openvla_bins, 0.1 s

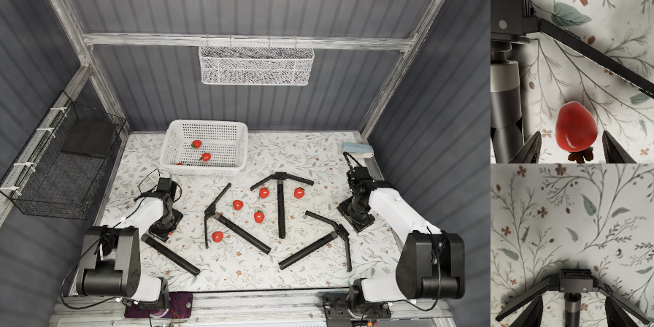R 372 203 893, 13 54 83, 48 70 -53, 57. L -276 238 913, -13 53 84, 44 -73 53, 58. Camera 912, 2 -60 -80

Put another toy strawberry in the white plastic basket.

128 128 128 128 128 128 160 128 129 128 127 128 128 162
